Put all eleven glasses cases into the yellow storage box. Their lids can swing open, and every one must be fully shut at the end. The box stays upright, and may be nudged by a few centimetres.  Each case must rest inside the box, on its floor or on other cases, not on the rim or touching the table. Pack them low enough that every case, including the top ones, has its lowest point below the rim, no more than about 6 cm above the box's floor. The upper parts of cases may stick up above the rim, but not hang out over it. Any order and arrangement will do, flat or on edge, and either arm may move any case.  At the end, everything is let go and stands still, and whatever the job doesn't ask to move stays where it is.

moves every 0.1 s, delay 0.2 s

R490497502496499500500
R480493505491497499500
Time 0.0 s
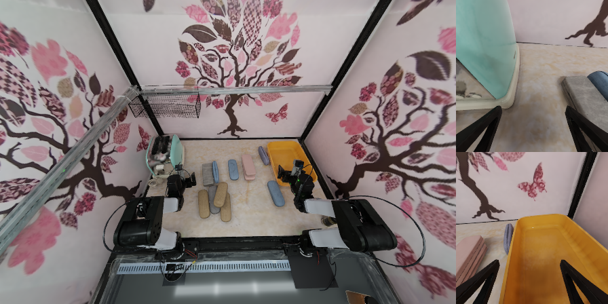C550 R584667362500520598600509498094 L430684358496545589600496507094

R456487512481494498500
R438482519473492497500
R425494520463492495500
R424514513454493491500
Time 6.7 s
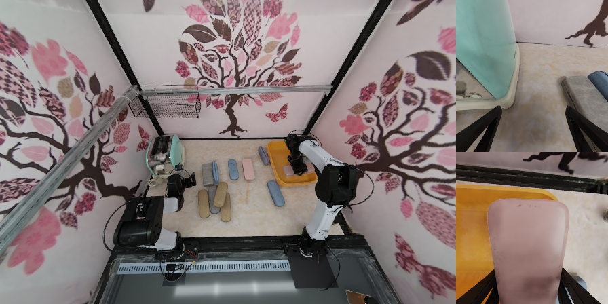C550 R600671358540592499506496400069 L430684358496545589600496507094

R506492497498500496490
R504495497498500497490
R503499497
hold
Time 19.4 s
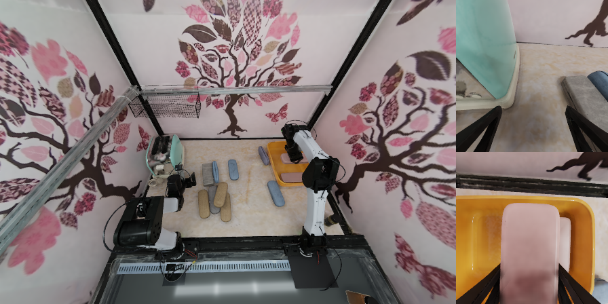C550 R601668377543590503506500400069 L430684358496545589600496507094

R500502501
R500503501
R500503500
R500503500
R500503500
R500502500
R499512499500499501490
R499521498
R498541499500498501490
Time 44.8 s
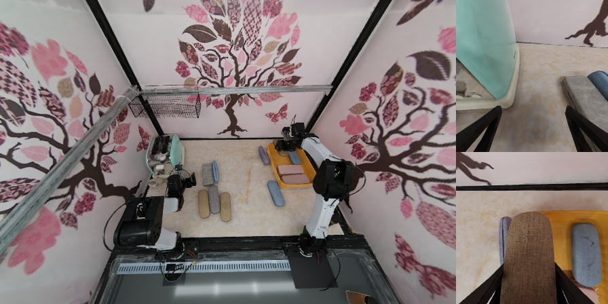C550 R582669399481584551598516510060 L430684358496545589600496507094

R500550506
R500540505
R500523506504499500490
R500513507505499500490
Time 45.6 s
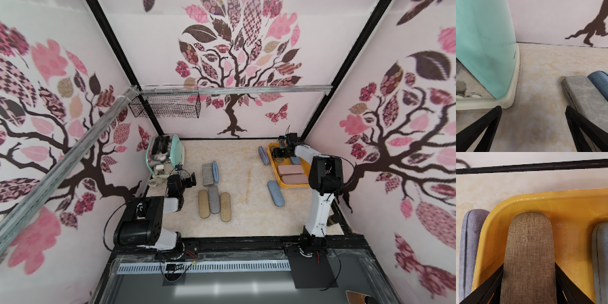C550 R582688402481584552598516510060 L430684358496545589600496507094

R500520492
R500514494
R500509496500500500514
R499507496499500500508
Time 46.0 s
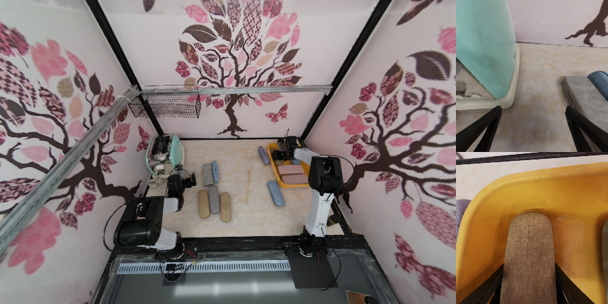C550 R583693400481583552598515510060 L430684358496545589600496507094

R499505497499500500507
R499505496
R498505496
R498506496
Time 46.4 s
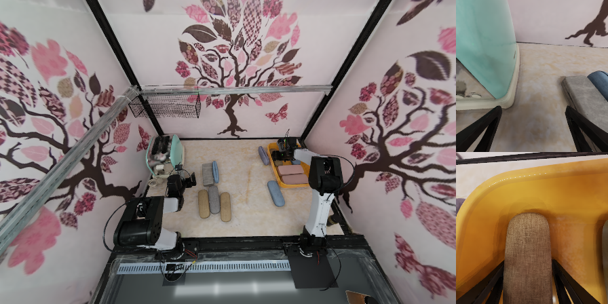C550 R583694400482583553598515510068 L430684358496545589600496507094

R499506496
R499503496
R499500496
R499481497
R499462497
R499439498
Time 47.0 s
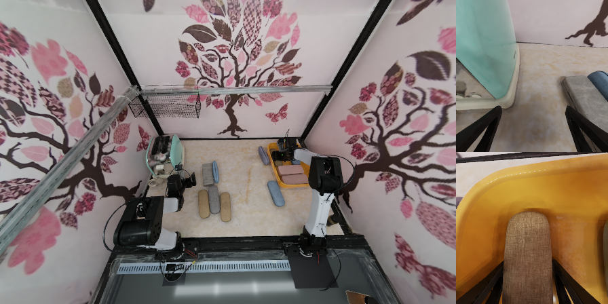C550 R583694400482583552598515510068 L430684358496545589600496507094

R499418502
R498423498503500500500
R498440491
R494468467498499499500
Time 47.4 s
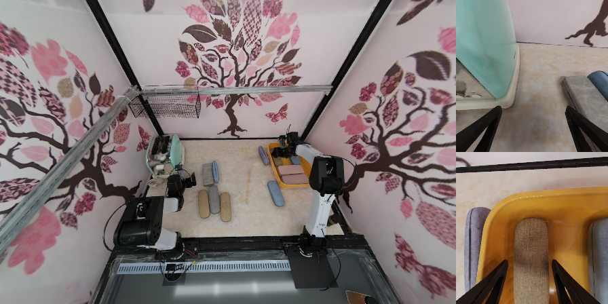C550 R583679402482583552598515510068 L430684358496545589600496507094

R491485449496499498500
R487491426496498496525
R482486417498497494525
R479482416501497494514
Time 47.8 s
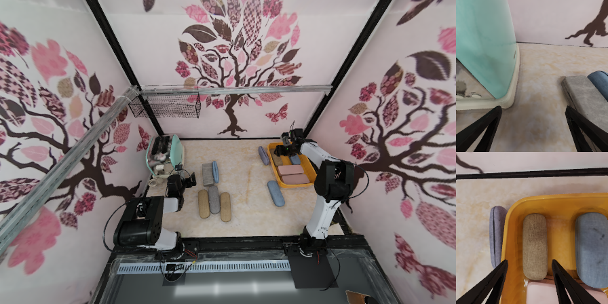C550 R583676391482586548598515509074 L430684358496545589600496507094

R480480420503497494500
R483485420502498494500
R485489419500499493500
R485493418498500493500
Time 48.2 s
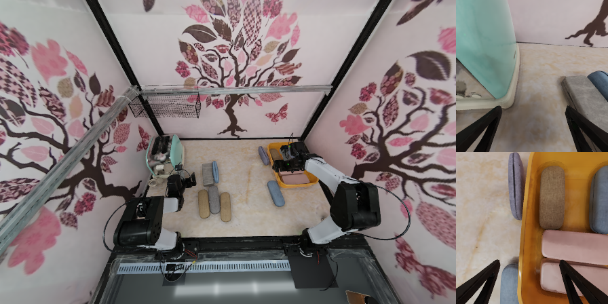C550 R575673358485588545598509516092 L430684358496545589600496507094

R487496417497501494500
R494499434496503495500
R499501450496504496500
R504502472496505496500
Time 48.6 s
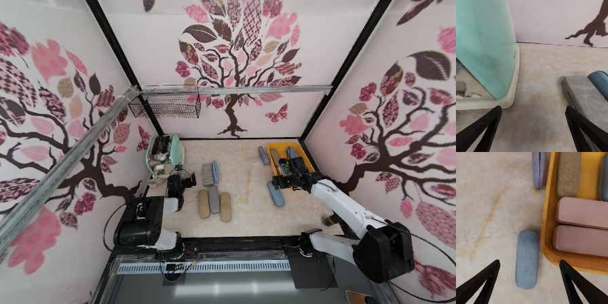C550 R568671336487588545598504521092 L430684358496545589600496507094

R505503483497505497500
R506501490498504498500
R505500493499503499500
R503499494
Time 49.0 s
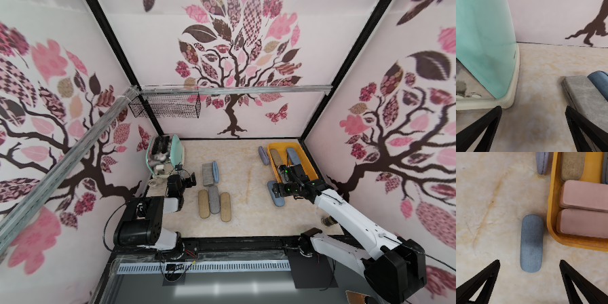C550 R568671328490590543598502518092 L430684358496545589600496507094

R503499494
R502499495
R501499496
R500500498
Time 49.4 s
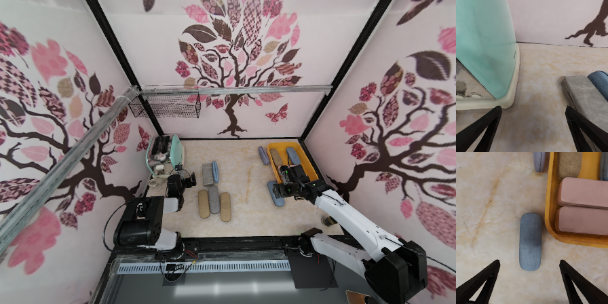C550 R568671327491590543599502517092 L430684358496545589600496507094

hold
hold
hold
hold
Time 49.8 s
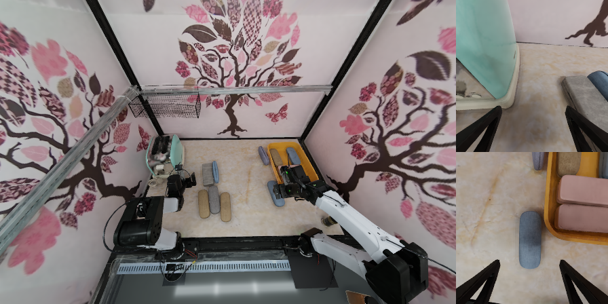C550 R569671326492590542599501516092 L430684358496545589600496507094

R499519503
R499538506
R499557508
R498562512
R496545517506499502500
R494528520509499503500
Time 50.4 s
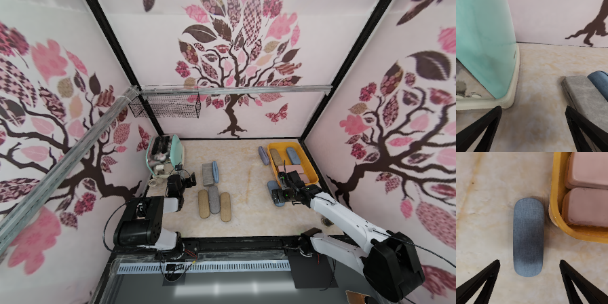C550 R570686324494593537599500516092 L430684358496545589600496507094

R492507523510499504500
R493498520509499503500
R495496515506499502500
R497497510504499501500
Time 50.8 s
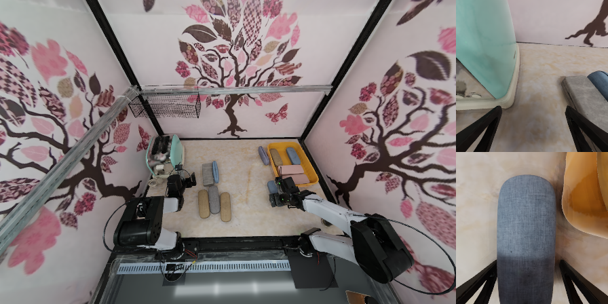C550 R569697326493592539599500516092 L430684358496545589600496507094

R499498507502500501460
R499499506502500501460
R499499505502499501460
R499499504501499500460
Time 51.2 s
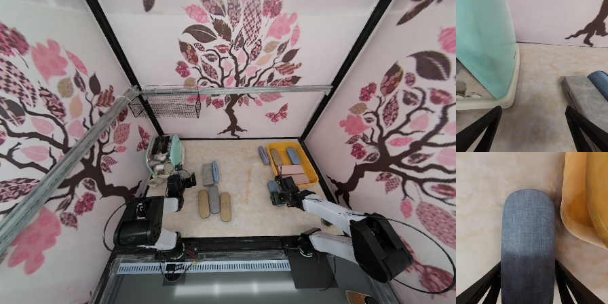C550 R569696327492591541599501516061 L430684358496545589600496507094

R499499503501499500460
R499499502501500500460
R499499502
R500499502
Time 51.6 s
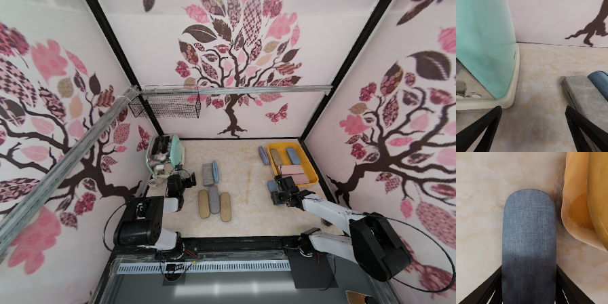C550 R568696328492591542599501517061 L430684358496545589600496507094

R494498501
R489496500
R485492501
R482489501
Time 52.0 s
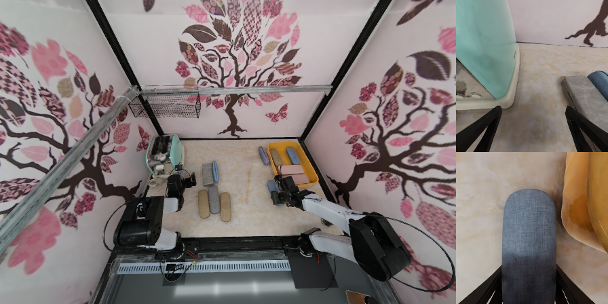C550 R568696328492590542598500517061 L430684358496545589600496507094

R488471501
R496454501500503501490
R501435499500503500490
R503425496
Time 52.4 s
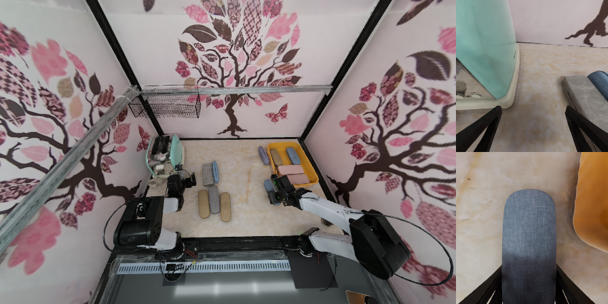C550 R563692328491590542598501519061 L430684358496545589600496507094

R510441500496503499490
R517461503494503497490
R530486522492503496490
R537498541492502497490
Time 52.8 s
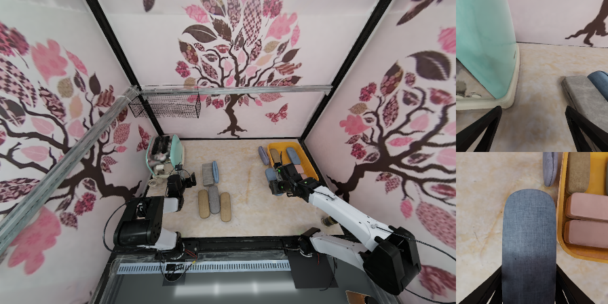C550 R561670334489587548598503518061 L430684358496545589600496507094

R540500560495501498490
R538495570
R535490576502497501490
R534488580504497501490
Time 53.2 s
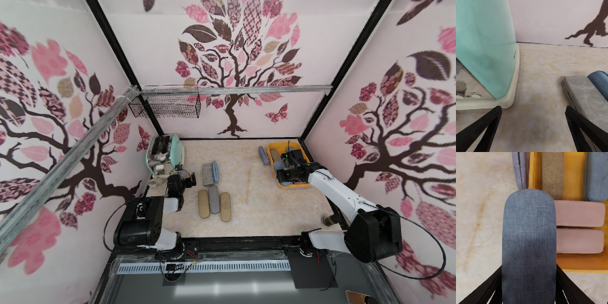C550 R575670348496592540600500509061 L430684358496545589600496507094

R535488581504498501490
R535490579503498501490
R534492570
R531494560499499502490
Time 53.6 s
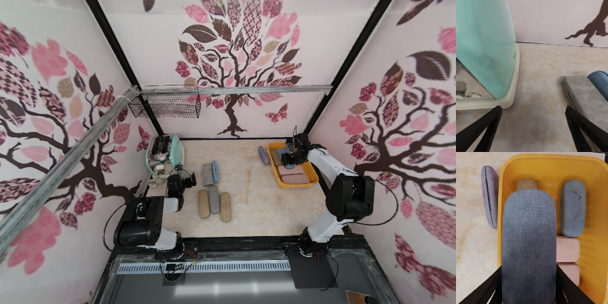C550 R589669376497590543600499508061 L430684358496545589600496507094

R520496536497499502490
R509498517496498502490
R499500498495498502490
R496499494495498502490
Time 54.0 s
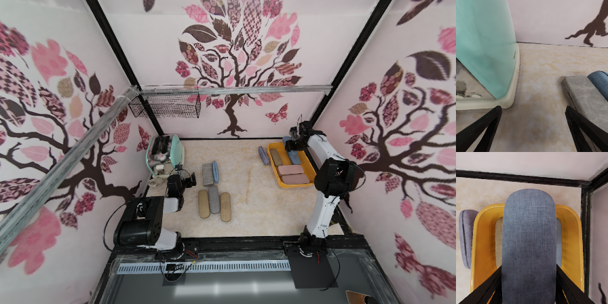C550 R600668398498589546600499506061 L430684358496545589600496507094

R496499494497499502490
R497498496498499502490
R497498496498499502490
R497498496498499502490
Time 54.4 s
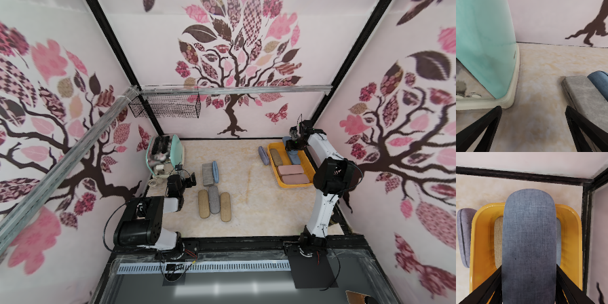C550 R600668398498590544600499507061 L430684358496545589600496507094

R497498497
R498498499
hold
hold
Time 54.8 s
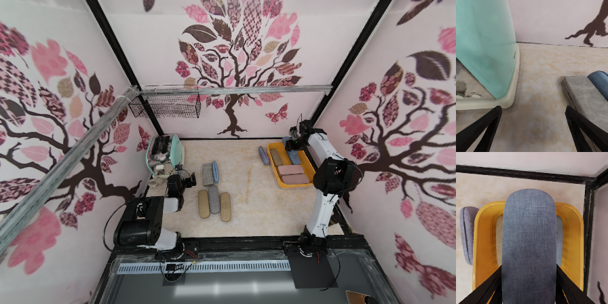C550 R600668397496590543600500508061 L430684358496545589600496507094

hold
hold
hold
hold
hold
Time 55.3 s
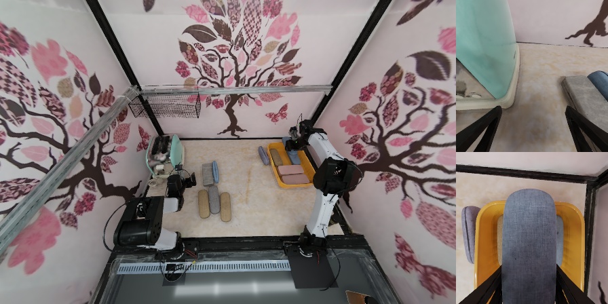C550 R599668397496591542600501508061 L430684358496545589600496507094

hold
R500509501
R499519501
R499541501
R499562499
R499558500
R500546506
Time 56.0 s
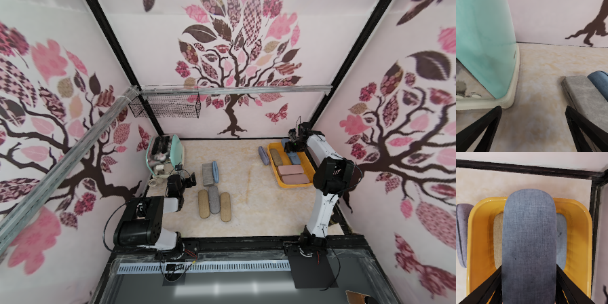C550 R599678396495592540600501508061 L430684358496545589600496507094

R500527510505500499490
R500517510505500499490
R500515506504500500490
R499518502
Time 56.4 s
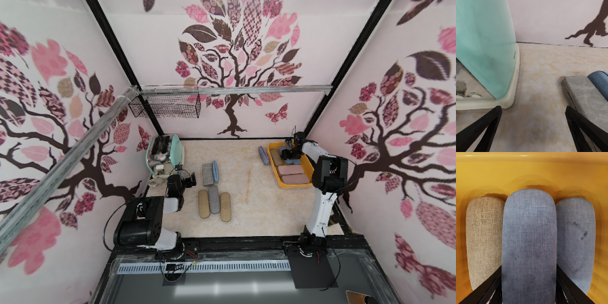C550 R599689396495592539600501508061 L430684358496545589600496507094

R499523496
R499524492
R500522491
R500517492
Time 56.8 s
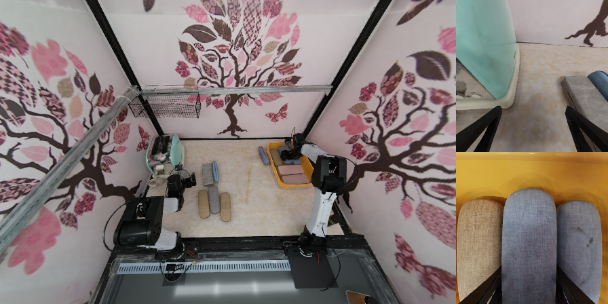C550 R599693397495591542600501508061 L430684358496545589600496507094

R501510496
R501509495
R501509495500500500514
R501509494499500500506
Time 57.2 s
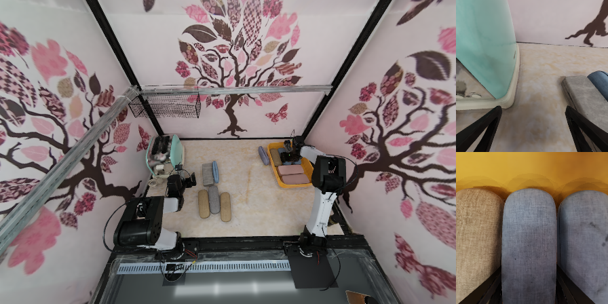C550 R599696396495591542600501508061 L430684358496545589600496507094

R500509494
R500507492
R500503495
R501503495
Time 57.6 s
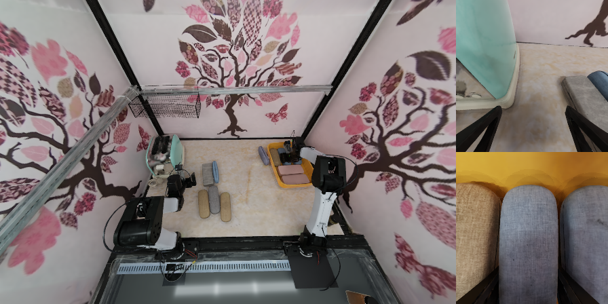C550 R599697396495590543600501509067 L430684358496545589600496507094

R500503495
R500501495
R500498495
R500480495
R500461495
R498437494
R497415498
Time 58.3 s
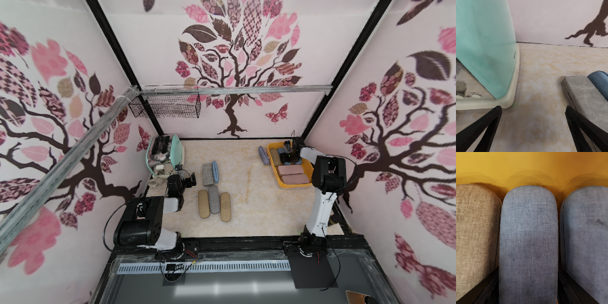C550 R599697394495591540600502509067 L430684358496545589600496507094

R482416489505500499500
R467430475505501499500
R448459454502501500523
R432481444500501501523
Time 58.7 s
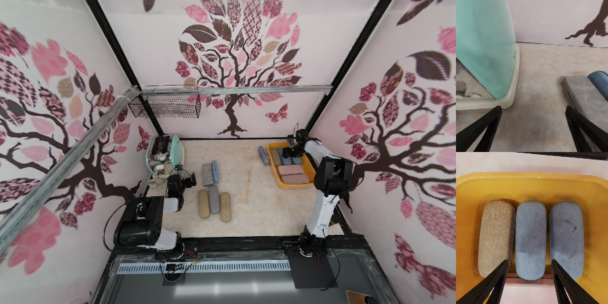C550 R598679393495591541600501509067 L430684358496545589600496507094

R429491443500503501513
R432488449504505501500
R435481455507507501500
R435479456509508502500
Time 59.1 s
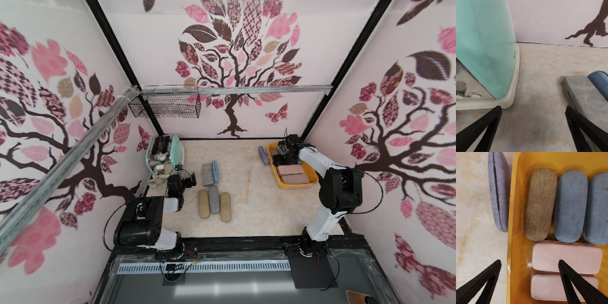C550 R576676372494593535599501513089 L430684358496545589600496507094

R435480456508508502500
R435484454507509502500
R437486453506510502500
R438488449505511502500
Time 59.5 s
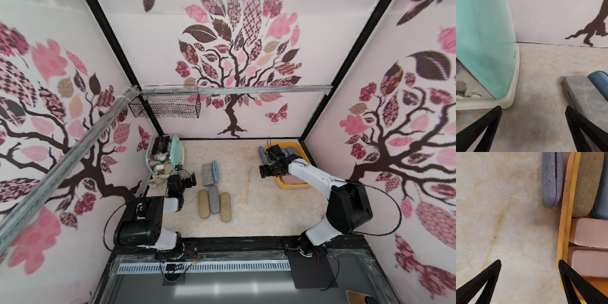C550 R550674351494592538599500515089 L430684358496545589600496507094

R440488447504511502500
R441488447504512502500
R440487448504512503500
R437486451504512503500
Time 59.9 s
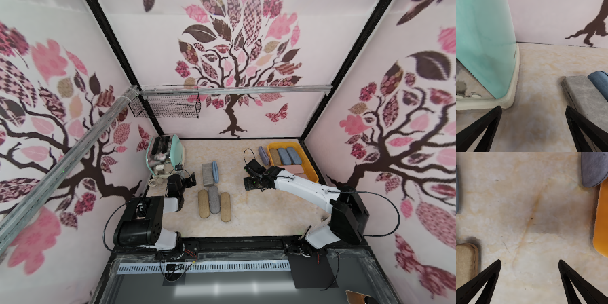C550 R530675334494592538599499516089 L430684358496545589600496507094

R436488451504512502500
R437489450504512502500
R447490457504511501500
R458490463503511501500
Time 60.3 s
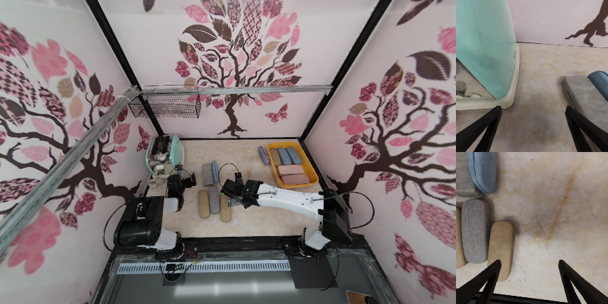C550 R508674315494592539599500514089 L430684358496545589600496507094

R478490480503510500500
R491490492504509500500
R501490501504507499500
R501490503504505500500
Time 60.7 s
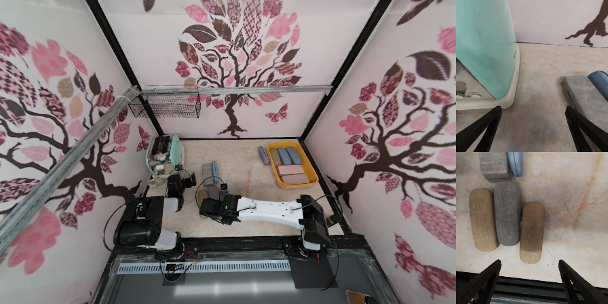C550 R492674302495592539600502510089 L430684358496545589600496507094

R499490504504504500500
R498491504504503500500
R497491504504502501500
R497491504504502501500
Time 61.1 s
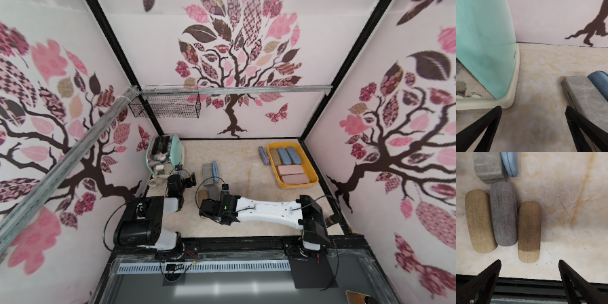C550 R494673303497592540600501507089 L430684358496545589600496507094

R498492503503502501500
R499495502
hold
hold
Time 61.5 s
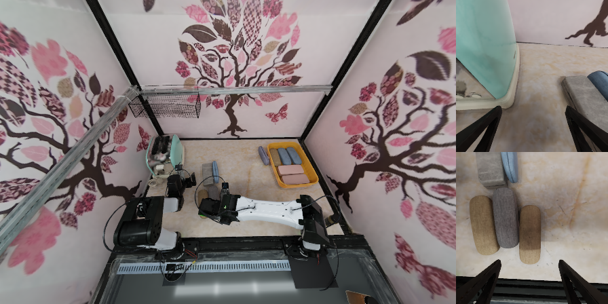C550 R493671304496591542600502505089 L430684358496545589600496507094

hold
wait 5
R500520493
R500539486500499500500
R501559485
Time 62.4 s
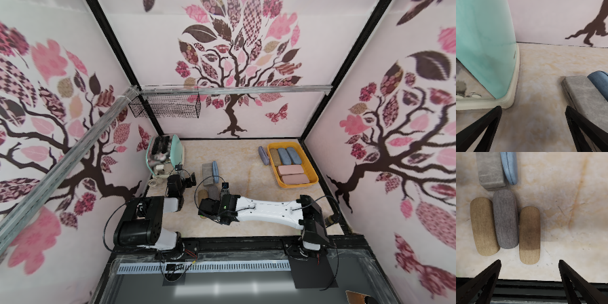C550 R493671304497590543600501504089 L430684358496545589600496507094

R499567489
R494554497501500503500
R491539502501501505500
R489518503502501507500
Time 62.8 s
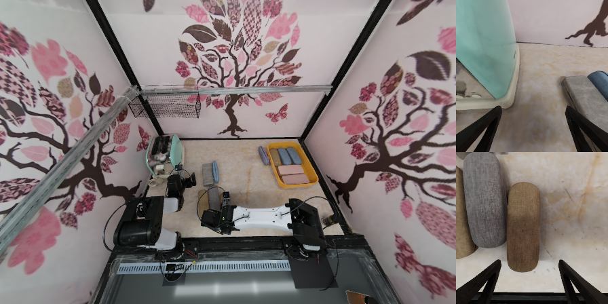C550 R496691299502591542600495506089 L430684358496545589600496507094

R491507502502501506500
R495503502501500504500
R498502501
R501503501
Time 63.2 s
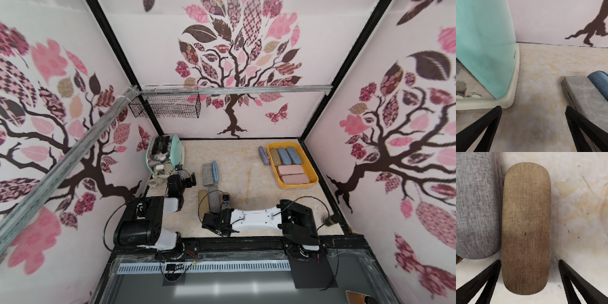C550 R494695299498590543600500506089 L430684358496545589600496507094

R502503501
R502502501500500500460
R501500501500500500460
R500499501500500500460
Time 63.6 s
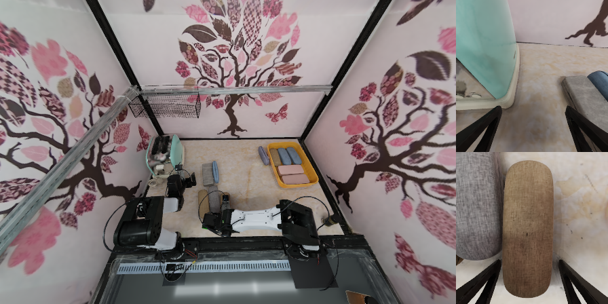C550 R493696299497590543600501506071 L430684358496545589600496507094

R501499501500500500460
R501499501500500500460
R501499500500500500460
hold
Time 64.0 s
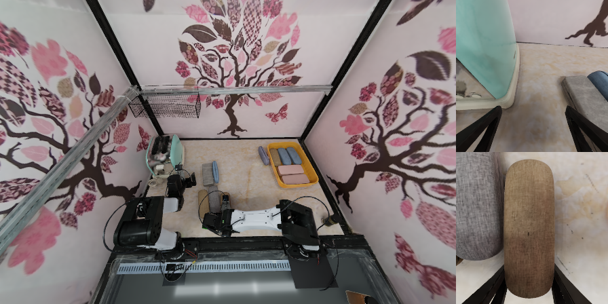C550 R493696299497590543600501506057 L430684358496545589600496507094

hold
R501490500
R501480500
R502455502
R503430504
R512413517501500503490
R528410531501500503490
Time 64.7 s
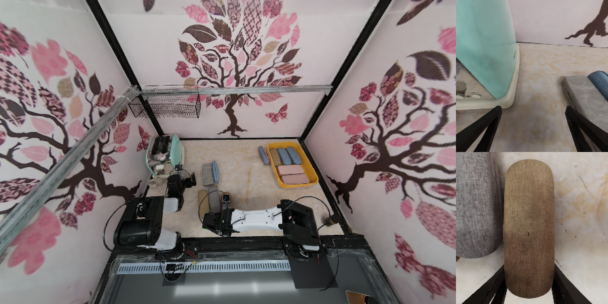C550 R494690299499591543600498506057 L430684358496545589600496507094

R553435548
R566460558499499496490
R569483559499496496490
R566495557498494496490
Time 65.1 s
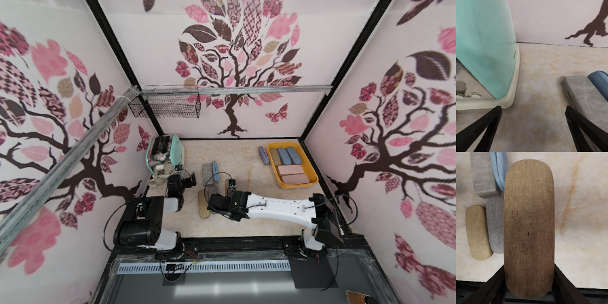C550 R506667313496589545600504501057 L430684358496545589600496507094

R558496557499492499490
R550492561500491503490
R548490563502490504490
R547490564503489504490
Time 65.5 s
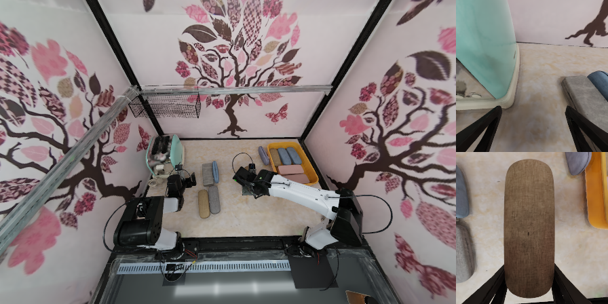C550 R529668330504591541600496498057 L430684358496545589600496507094

R546490564503489504490
R546490566503488505490
R545490569503489504490
R544489574505489505490
